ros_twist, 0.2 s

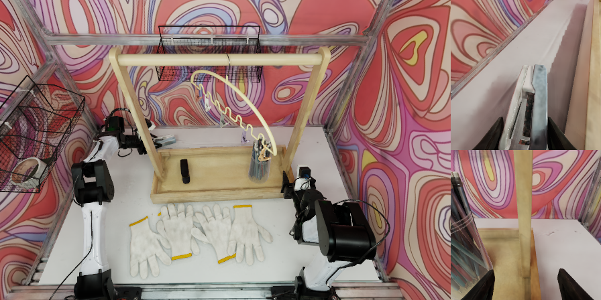R 386 -316 118, 100 4 -9, 4 -100 0, 69. L 614 244 47, 40 -78 -48, -88 -47 2, 45. Camera -133 -62 884, 64 0 -77, -1 -100 0

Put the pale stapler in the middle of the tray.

right_twist: {linear: {x: 0.000, y: 0.000, z: 0.000}, angular: {x: 0.00, y: 0.00, z: 0.00}}
right_gripper: {position: 0.070}
left_twist: {linear: {x: 0.023, y: 0.024, z: 0.032}, angular: {x: 0.06, y: -0.22, z: 0.12}}
left_gripper: {position: 0.000}
